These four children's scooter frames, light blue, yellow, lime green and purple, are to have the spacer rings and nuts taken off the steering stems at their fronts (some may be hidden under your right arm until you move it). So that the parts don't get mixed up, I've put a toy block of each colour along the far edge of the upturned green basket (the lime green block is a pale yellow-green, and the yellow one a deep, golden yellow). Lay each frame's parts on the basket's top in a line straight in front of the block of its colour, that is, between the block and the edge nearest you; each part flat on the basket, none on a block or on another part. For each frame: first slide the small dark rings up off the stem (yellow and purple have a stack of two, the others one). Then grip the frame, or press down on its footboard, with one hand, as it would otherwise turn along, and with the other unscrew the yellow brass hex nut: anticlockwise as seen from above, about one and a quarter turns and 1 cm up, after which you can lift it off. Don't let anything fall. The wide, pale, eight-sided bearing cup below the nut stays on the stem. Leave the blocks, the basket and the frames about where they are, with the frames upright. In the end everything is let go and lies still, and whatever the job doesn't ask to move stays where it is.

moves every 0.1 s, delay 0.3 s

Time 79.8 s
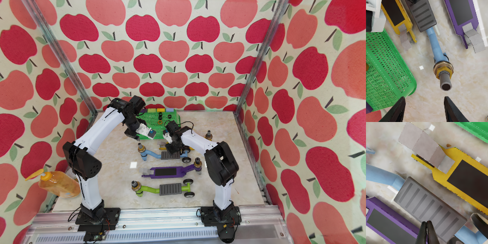C549 R489705369471595513580516558000 L449672374513599508458513410050

R492508500 L496495492
R493507498 L496494492
R494504497 L496494491
R494503497 L496494491
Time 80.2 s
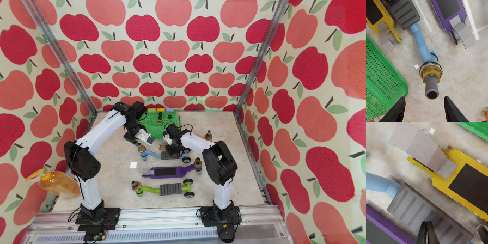C549 R488709371469594515579516559000 L447678370507600502454505412050

R494503497 L496495491
R495504497 L497497493
R496503497 L498500495
R498500498 L499502497
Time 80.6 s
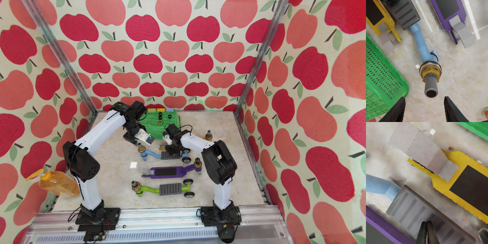C549 R487710371468594516579517559000 L447677370508600503453506412050

L499502498
hold
hold
hold
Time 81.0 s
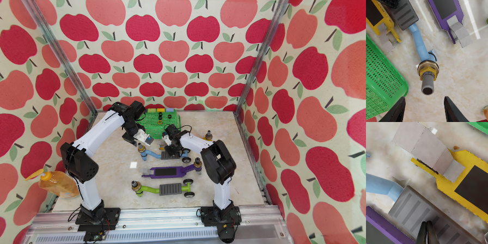C549 R486711370467593514578519559000 L446676369508600503452507412050

hold
R500501500 L501510499499499500500
L502519499498499501500
R500503500 L503525499498499501500
R500504500 L506524503500499499500
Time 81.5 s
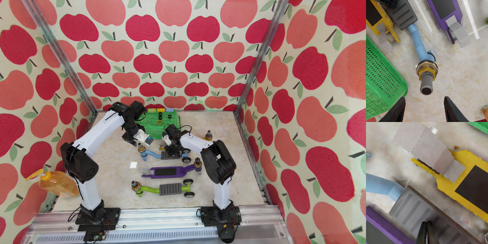C549 R486711370467593514578519559000 L446676368507600502452505412050

R502510498499501498500 L507521506
R505517495498501497500 L507517507503499498500
R508521493496501495500 L507510508504498498500
R512524490495501493500 L507507507503498498500
